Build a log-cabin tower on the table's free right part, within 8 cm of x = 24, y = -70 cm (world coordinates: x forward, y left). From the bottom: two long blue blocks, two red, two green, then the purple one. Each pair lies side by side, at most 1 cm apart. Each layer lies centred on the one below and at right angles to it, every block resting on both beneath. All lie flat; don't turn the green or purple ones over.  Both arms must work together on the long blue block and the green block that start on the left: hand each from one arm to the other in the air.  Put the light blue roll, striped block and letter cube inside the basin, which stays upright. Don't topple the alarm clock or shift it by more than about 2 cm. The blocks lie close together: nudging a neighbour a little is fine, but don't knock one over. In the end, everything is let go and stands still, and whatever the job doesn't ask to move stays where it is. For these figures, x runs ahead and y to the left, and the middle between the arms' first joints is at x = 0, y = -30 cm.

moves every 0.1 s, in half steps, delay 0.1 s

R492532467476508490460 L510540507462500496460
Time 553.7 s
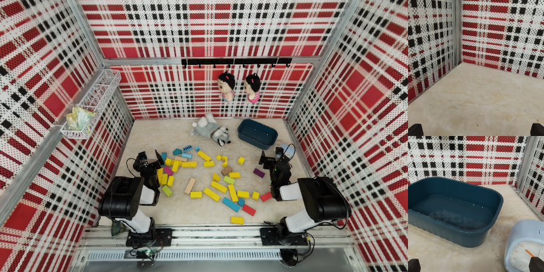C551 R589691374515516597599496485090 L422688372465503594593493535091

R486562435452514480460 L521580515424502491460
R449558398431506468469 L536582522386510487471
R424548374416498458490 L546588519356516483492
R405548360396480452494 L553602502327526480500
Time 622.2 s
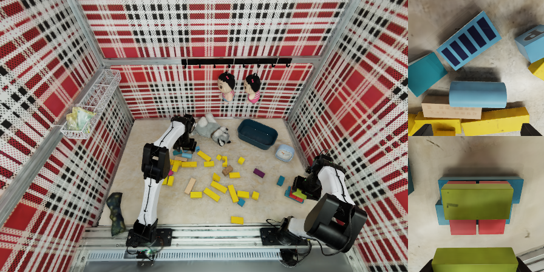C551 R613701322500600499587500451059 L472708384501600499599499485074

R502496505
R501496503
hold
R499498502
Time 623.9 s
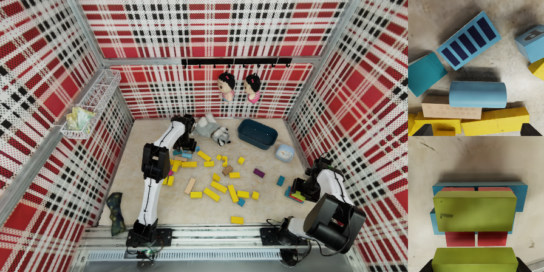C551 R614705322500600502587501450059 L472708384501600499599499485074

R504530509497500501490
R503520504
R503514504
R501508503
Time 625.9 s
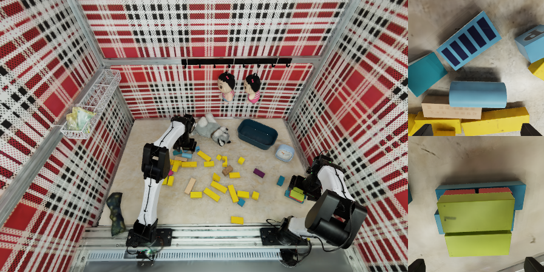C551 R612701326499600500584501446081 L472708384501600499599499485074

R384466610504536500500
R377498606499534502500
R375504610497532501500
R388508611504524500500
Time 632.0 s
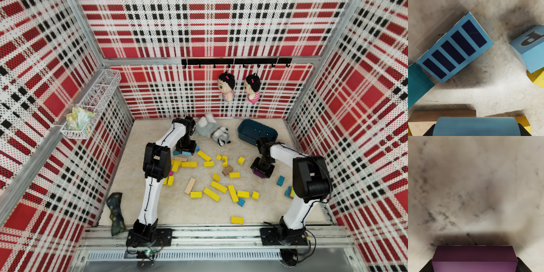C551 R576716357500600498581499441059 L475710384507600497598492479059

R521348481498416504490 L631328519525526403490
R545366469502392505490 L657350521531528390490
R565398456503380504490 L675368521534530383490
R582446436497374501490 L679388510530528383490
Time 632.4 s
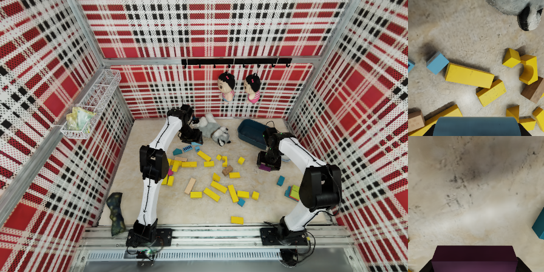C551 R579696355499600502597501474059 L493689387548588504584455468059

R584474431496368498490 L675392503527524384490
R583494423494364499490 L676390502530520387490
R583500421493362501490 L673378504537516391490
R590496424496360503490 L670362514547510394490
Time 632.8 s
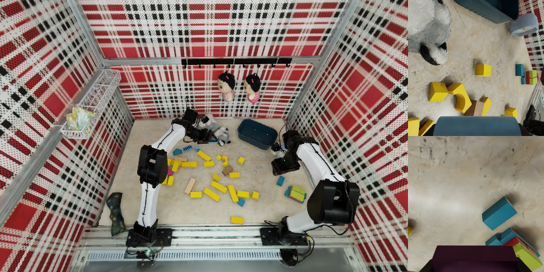C551 R594691344500600500595500530059 L516684386583556504552425461059

R594494424499358502490 L672348519556506394490
R592500432502376501490 L667362515557504405490
R590506438503392499490 L665386507553506417490
R560524461502432501490 L646440500540508439490
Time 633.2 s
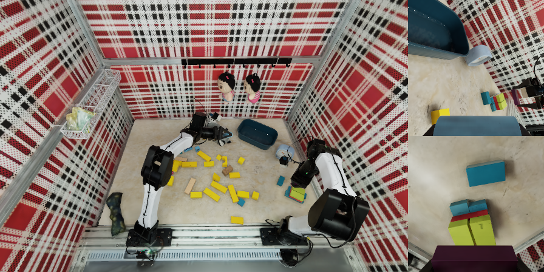C551 R611690330501600499565500576059 L536672389597524510525419447059

R532536485504468502490 L617490499523506463490
R504540497503486504490 L570492504516502477490
R495534497502496505490 L532470512517498484490
R495520502 L508456520519496485490
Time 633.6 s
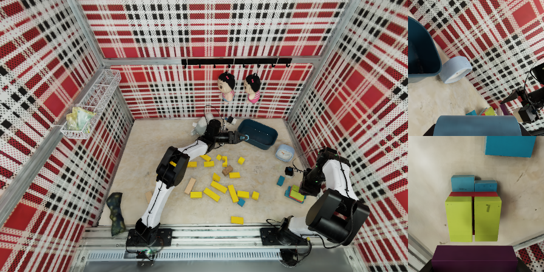C551 R617695325501600498550501586059 L556676386599509505510419442059

R497508505 L501462516518496487490
R496504507 L499480511512498490490
R496504504 L499488511509498491490
R496504504 L497490510508498493490
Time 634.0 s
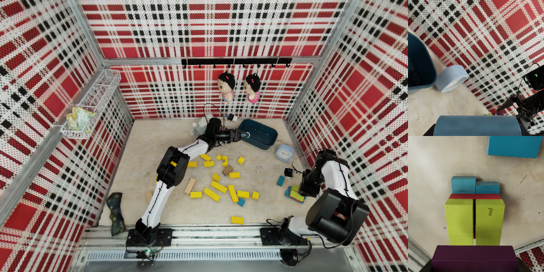C551 R617697325501600498550501587059 L557672387600506506508421439059

R494502504 L497490510508498493490
R494502504 L498490508508498493490
R494502504 L498488508507498495490
R495502502 L497490505506500496490
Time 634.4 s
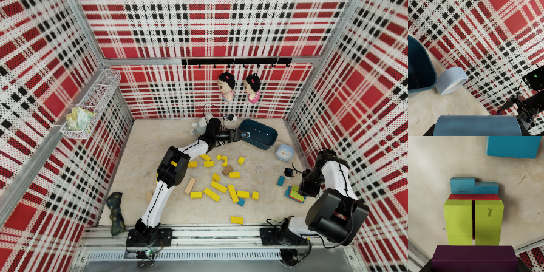C551 R617697325501600499550501587059 L557672388600504506507422437059

R497502501 L498494504
L499496502
hold
L502502496
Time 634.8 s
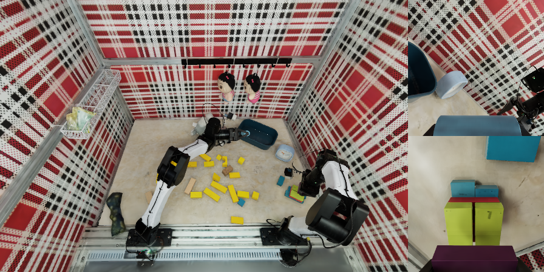C551 R617697325499600500550501587059 L556670389600502507506424436059

L502504496
L502504496
L502504496
L502502496
L501504498
L501504498
L501502498
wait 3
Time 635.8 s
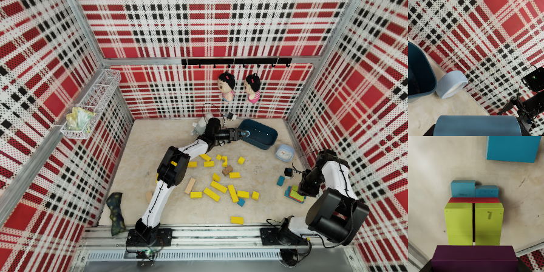C551 R617697325499600499550501587059 L556670389600502507506424435059

R508518506502500496490
R515534514504500496490
R512544511
R510542507504500497490
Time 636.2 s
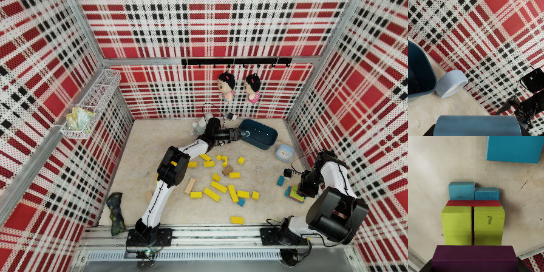C551 R617701325499600499550501587059 L556671389600503507506424436059

R504532502501500498490
R501524498
R500512500
R502504501
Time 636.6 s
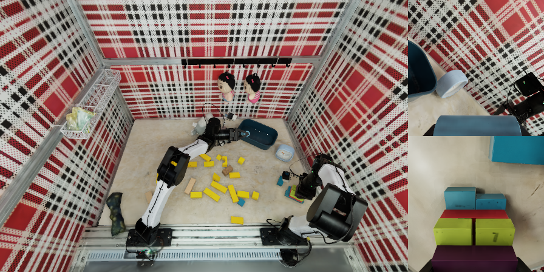C551 R617706325499600499550502587059 L556671389600503507506424436059

hold
hold
R502502501501500498524
R502502501500500500524
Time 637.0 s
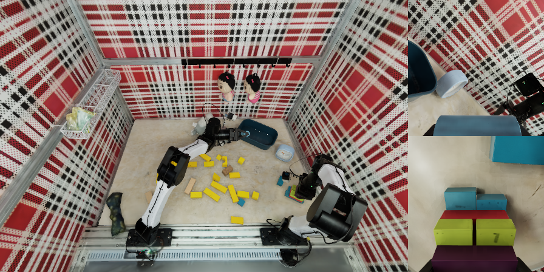C551 R617706325499600499550502587062 L556671389600503507506424436059

R496500494497500501517
R491498487494500504500
R480460481491508509500
R468424475490516515500
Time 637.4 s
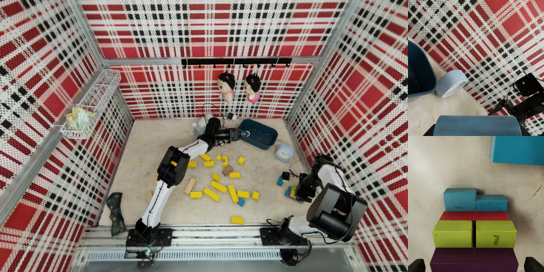C551 R617706324498600498550502587082 L556671389600503507506424436059

R451376509495550533476
R436344542502584548476
R417362575500604563486
R401400589491612576500
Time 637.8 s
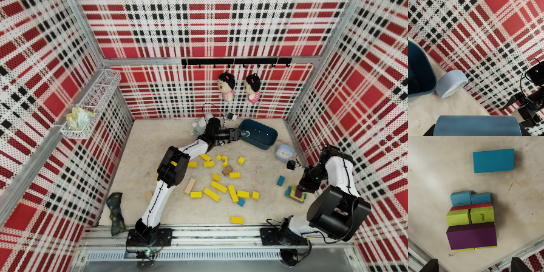C551 R614689330488599504567505574058 L556671389600503507506424436059

R392436589475612586500
R391446593467610588500
R398444592458608588500
R400440591452606590500
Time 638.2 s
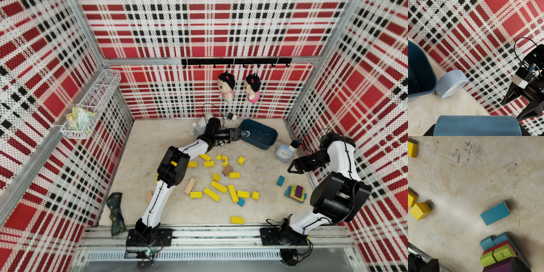C551 R603680346457590511587538532058 L556671389600503507506424436059

R404436593445598591500
R405434595440592593500
R408430602434584595500
R409428604429576596500
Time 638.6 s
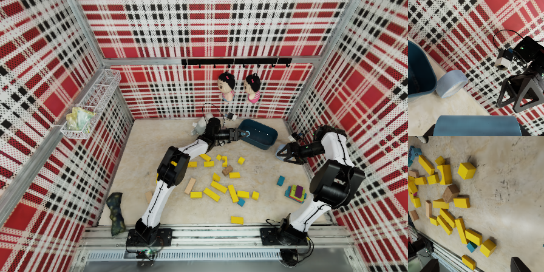C551 R593675361431570518568571482058 L556671389600503507506424436059

R408426615427566595500
R407426623425556595500
R407434621433544580500
R410444616442532567500
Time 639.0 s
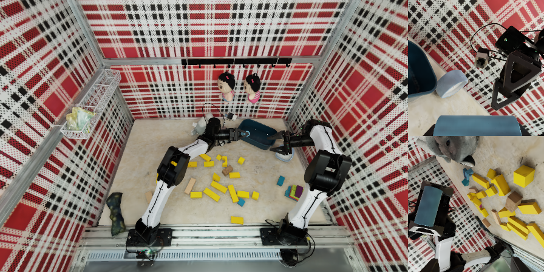C551 R581670378413544523524577441058 L556671389600503507506424436059

R424462585463520542500
R435476561484510523500
R451486531492504512500
R458492508496500507500
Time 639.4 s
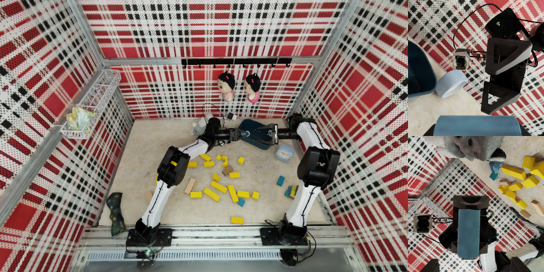C551 R570668390409533525504567426058 L556671389600503507506424436059

R471482499499498506500
R481472497504498504500
R489464499507498504500
R489464499509498505500
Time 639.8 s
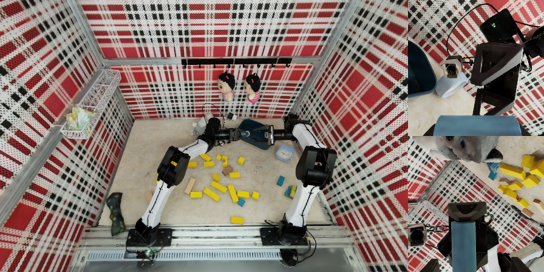C551 R567671391408533523503563422058 L556671389600503507506424436059

R489464499509498505500
R489464499509498505500
R489464499507498504500
R492470498508498502500
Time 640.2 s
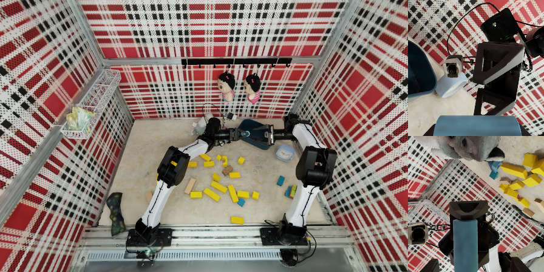C551 R566670390408532523502564423058 L556671389600503507506424436059

R496480500
R497492501
R499500502
hold
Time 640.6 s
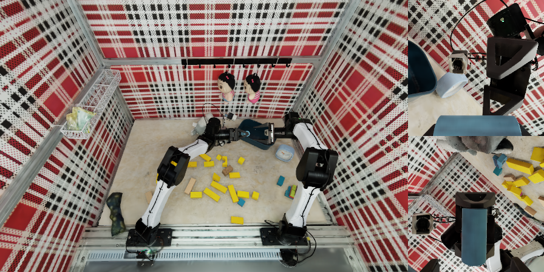C551 R565667390408530524502566425058 L556671389600503507506424436059

hold
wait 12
R492504512500502500500
R480506521500504500500
R470508523
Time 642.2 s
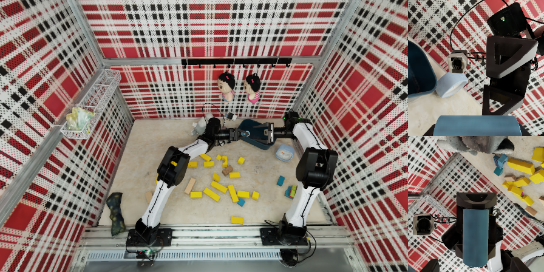C551 R564666391408530524502566425058 L556671389600503507506424436059

R465514516
R466514510
R469510509
R474510503500504496500
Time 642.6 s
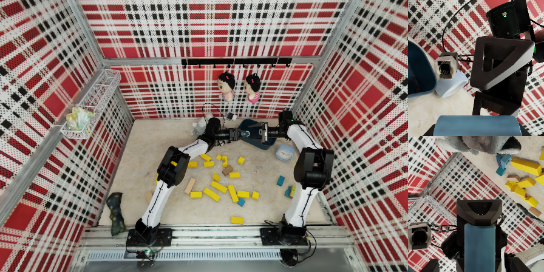C551 R558668393407529523501565424058 L556671389600503506506424436059

R479512498500502496500
R488510496
R498510499
R503506499
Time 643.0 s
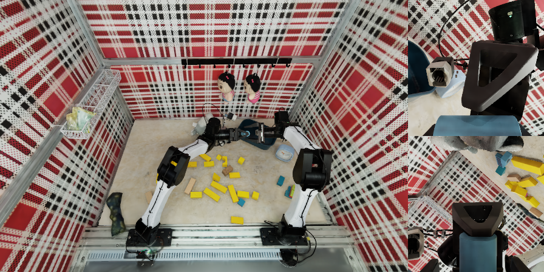C551 R554669393407529522502565424058 L556671389600503506506424436059

R505506498
R504506497
R504506497
R504504497
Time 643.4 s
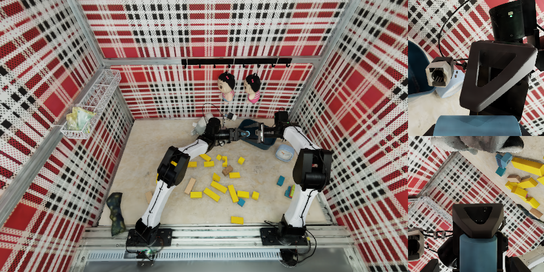C551 R554670393407529523502565424058 L556671389600503506506424436059

R503502499
hold
hold
hold
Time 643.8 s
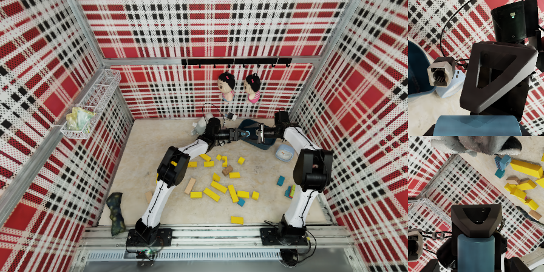C551 R554670393408531524502565424058 L556671389600503507506424436059

hold
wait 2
R501500498500500500460
R501500498500500500460
R501500498500500500477
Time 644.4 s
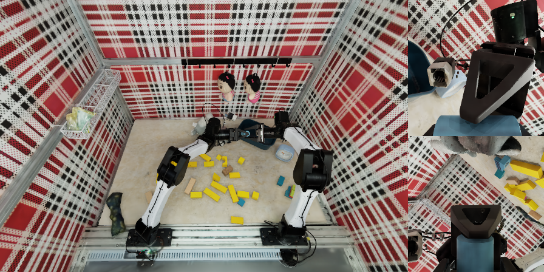C551 R554670393408531524502565424034 L556671389600503507506424436059

R501500498500500500490
R500500500500500500490
R500500500500500500490
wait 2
L500500500500500500527
L500500500500500500527
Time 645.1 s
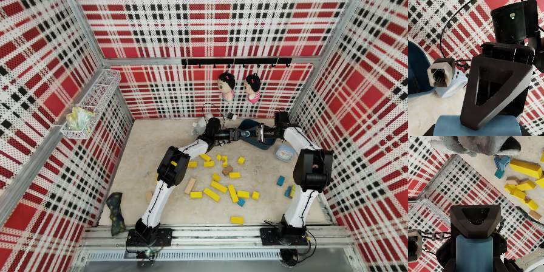C551 R554670393408531524502565424028 L556671389600503507506424436063

R500502491497498501490 L499498497501500498519
R500506482496496500490 L500496496504502497500
R530518480495494493490 L470516489502504505500
R564528479494496486490 L437538482500506513500
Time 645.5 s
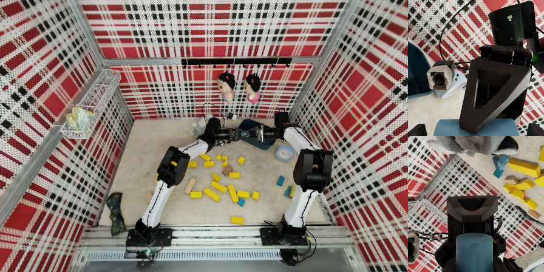C551 R554671392408531523503564423028 L556670389600502506506424435085

R610546517505496446490 L384554486504504536464
R643576550511498411490 L342548499514502552464
R641584571517498387490 L311550510523502579480
R629586572516498376490 L301564503526508598500
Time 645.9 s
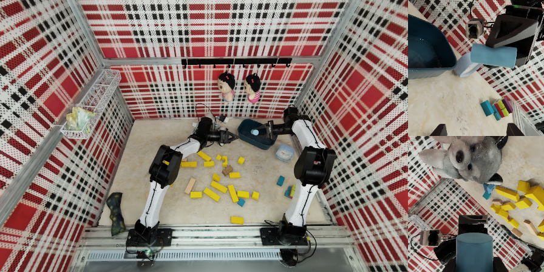C551 R570671398420552529518568429028 L540677390598518507519428433050

R617578570514496370490 L298586483521520623500
R615574574513494368490 L279610467516530645500
R614570580512494365490 L260614457508540657500
R618564586514496361490 L234626455498544667500
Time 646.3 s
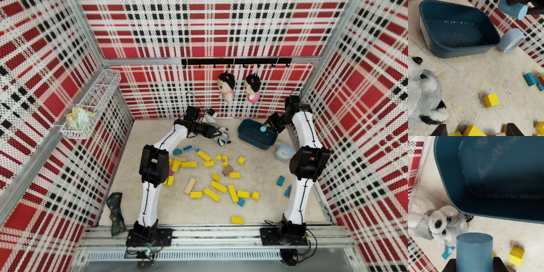C551 R585675410463584539557554438028 L518677397585551515542454422049

R617576593512502365490 L226638476498538663500
R613582600514504370490 L229636491499532652500
R577604583512504410490 L274628478490526618500
R544624560506502447490 L333616467479518581500
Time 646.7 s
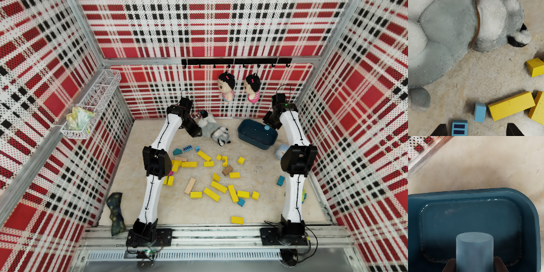C551 R596684421514588546580517443028 L486688404540589521552497415049

R520632530499502475490 L409604467474512547500
R511620523502500487490 L460586473475506523500
R505604516502500492490 L486578475478504512500
R504594511499500493490 L492570476480502508500
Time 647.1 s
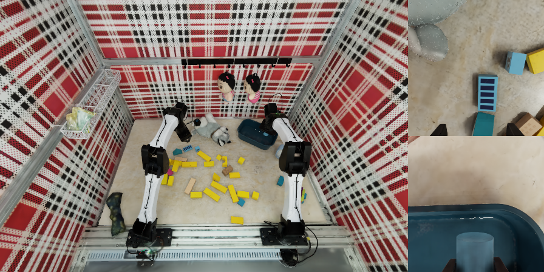C551 R598702423525586543582505443028 L471700403519597515548504413049

R503574508497500492490 L493552474481502506500
R504564506496500494490 L493536474484502505500
R504558502495500493490 L493532474484500505500
R502552501492500494490 L493532474485500504500
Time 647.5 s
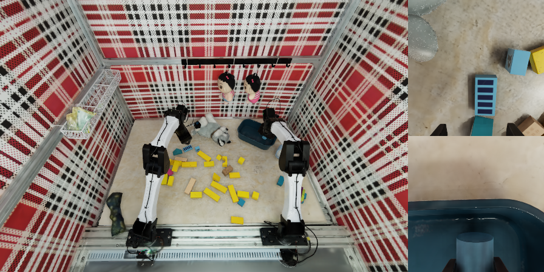C551 R599708423525586544582505443028 L471703402518598513548503412049

R503546504495500493490 L493532474485500504500
R503542504495500493490 L493532474485500504500
R503538504495500493490 L495528475487500504500
R503538504495500493490 L495526475487502504500
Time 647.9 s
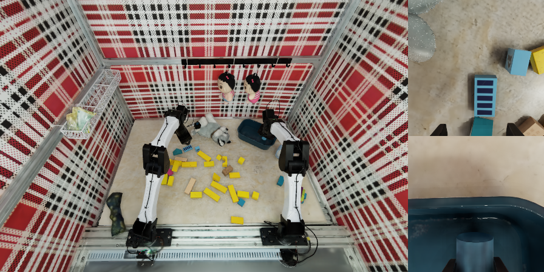C551 R599710423526587543582504443028 L471704402517598512548502412049

R501532503496500496490 L494522477487500504500
R501518503 L495512484492500503500
R499498506 L496510487492500503500
R500498504 L496510491495500502500
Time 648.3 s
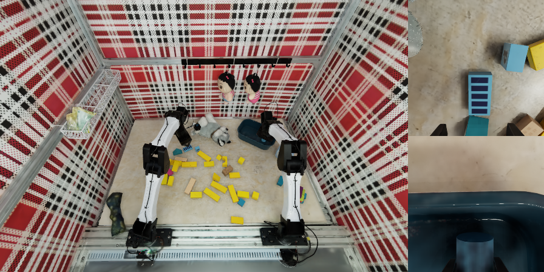C551 R599715423527587541582501443028 L470706400517598508548499412049

L498506495
hold
hold
hold
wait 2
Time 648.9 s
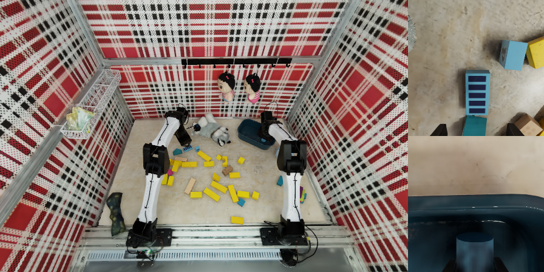C551 R599715423528587541582501442028 L470707399516598507548498412049

hold
hold
hold
R500498500500500500515 L508524515505502498500
R500498500500500500515 L515548528511502496500
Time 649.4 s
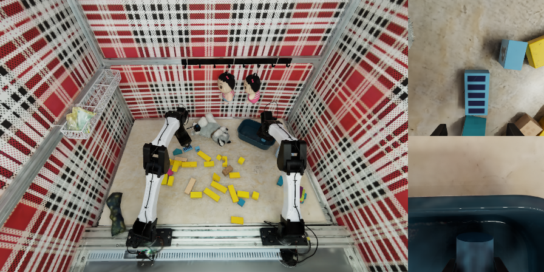C551 R599715423528587541582501442029 L470708399516599506548498412049

R501502494496500500512 L513562522508502497500
R500506487494500499500 L513562518507502499500
R489478472487498507500 L513542513507502499500
R478452460481498515500 L513532509505502498500
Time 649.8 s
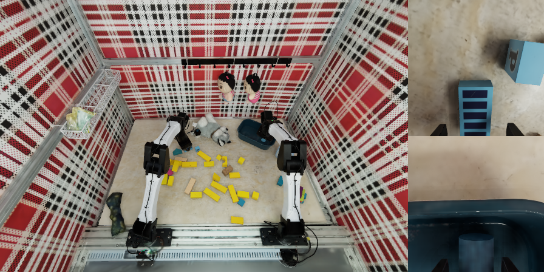C551 R599714423528587541582501443042 L470718399515599505548497412049

R457400452479500550500 L512518508
R439360447482504585500 L510506507503502499500
R433348437483508613540 L509498509
R436366423479512626540 L509496509
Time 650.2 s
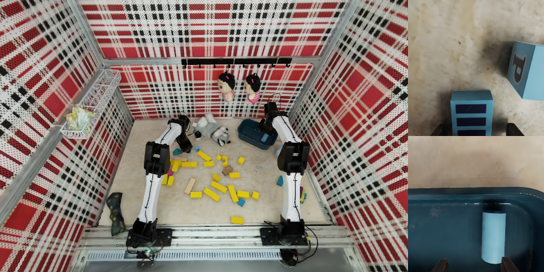C551 R593696423508591541582518445051 L470721398515599504547497412049

R431408409472506631526 L509494509
R416434408469500637505 L509494509
R402446397465496639500 L507494508
R398424392470494639500 L504494504
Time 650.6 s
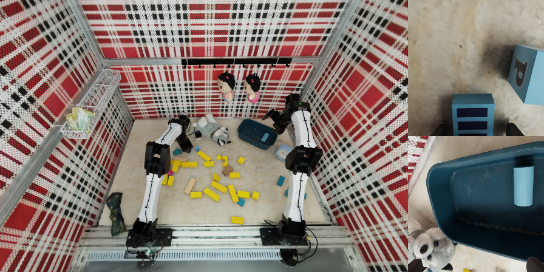C551 R590681415460584537557555439085 L471721399515599505547497412049

R399382389476496636500 L501494503
R406344394487500632500 L499496502
R415356410492502606500
R428386421491502580500
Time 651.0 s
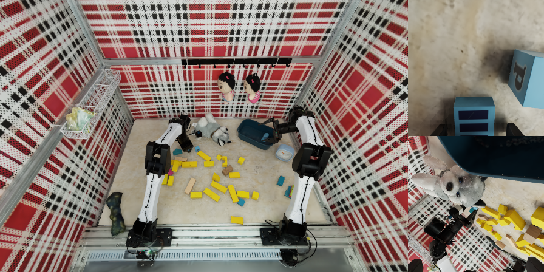C551 R578676400418552524521567429085 L471721399516599506546498411049

R441420452495504549500
R446446475500504527500
R449458481501500516500
R454462479500498513500
